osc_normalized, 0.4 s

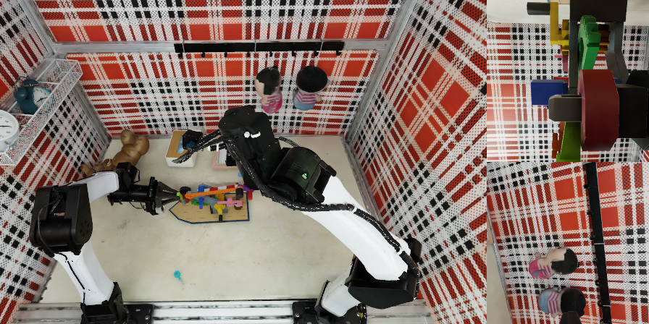R 293 -48 496, 93 23 -28, 31 -14 94, 0. L 333 158 149, 4 -98 -20, 100 5 -1, 12. Camera -133 -64 879, 64 0 -77, -1 -100 -1

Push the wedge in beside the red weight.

[0.062, 0.051, -0.111, -0.062, 0.090, 0.021, 1.00, 0.000, 0.000, 0.000, 0.000, 0.000, 0.000, 1.00]
